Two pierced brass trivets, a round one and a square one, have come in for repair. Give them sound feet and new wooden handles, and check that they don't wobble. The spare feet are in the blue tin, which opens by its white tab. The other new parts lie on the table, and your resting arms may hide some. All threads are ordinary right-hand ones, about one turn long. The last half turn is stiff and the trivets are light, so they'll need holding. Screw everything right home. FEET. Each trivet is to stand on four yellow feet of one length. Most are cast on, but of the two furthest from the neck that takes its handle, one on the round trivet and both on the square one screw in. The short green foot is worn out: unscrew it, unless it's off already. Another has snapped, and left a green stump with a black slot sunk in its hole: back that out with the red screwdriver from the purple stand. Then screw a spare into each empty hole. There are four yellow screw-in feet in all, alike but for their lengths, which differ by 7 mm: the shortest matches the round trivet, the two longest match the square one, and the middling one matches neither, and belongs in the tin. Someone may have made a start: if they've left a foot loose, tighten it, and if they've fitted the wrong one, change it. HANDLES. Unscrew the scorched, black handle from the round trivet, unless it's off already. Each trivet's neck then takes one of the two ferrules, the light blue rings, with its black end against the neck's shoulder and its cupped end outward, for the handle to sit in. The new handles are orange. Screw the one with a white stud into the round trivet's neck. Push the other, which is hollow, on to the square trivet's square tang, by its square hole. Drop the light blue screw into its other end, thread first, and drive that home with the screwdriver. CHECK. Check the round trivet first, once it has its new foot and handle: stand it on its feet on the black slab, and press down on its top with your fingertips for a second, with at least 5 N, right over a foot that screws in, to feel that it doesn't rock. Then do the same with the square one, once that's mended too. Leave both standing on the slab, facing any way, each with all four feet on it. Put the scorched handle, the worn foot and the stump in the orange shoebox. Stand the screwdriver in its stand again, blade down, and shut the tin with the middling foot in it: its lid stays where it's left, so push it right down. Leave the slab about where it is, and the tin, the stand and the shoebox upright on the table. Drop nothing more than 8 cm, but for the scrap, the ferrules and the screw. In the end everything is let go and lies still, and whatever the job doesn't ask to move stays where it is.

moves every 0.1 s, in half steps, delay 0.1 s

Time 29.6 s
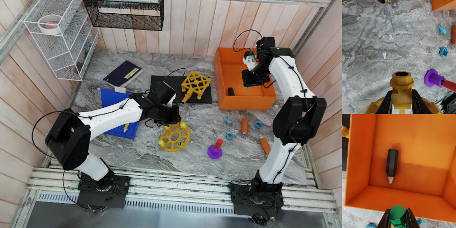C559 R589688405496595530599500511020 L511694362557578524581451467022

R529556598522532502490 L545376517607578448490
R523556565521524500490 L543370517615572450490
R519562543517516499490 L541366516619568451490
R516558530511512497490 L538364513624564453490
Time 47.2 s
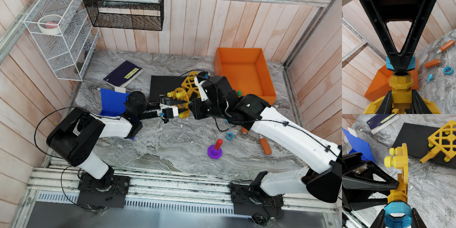C559 R523663359457571555589524539031 L519670364598497517515566427022

R490512512
R490512512
R490514512
R490516512
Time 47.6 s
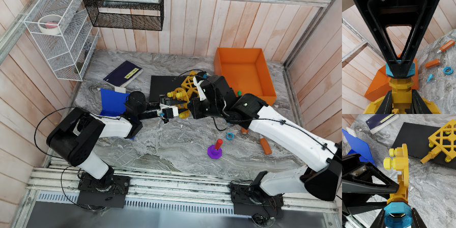C559 R522664360457571555589524538031 L519670364598497518515566427022

R491514510
R493512508
R496510505
R496508505
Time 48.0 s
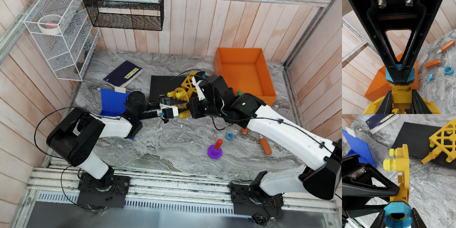C559 R521665361457572555589524538031 L518669364598497518515567427022

R496510505
R496508505
R496508505
R497508503
R498506501
R498506499
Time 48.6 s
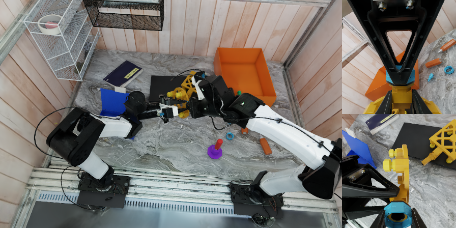C559 R521665361457571555589525538031 L518670364598497518516566427022

R500504500
R500504500
R501504498
R501504498
R501504498
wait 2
R501502498499500498516
R501502498499500498516
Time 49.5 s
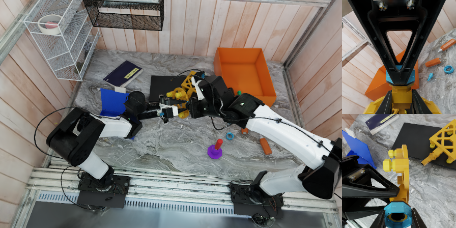C559 R521665361457571555589525538037 L518670364598498518515566427022

R502502499501500498510
R504496499
R504494499
R504492499
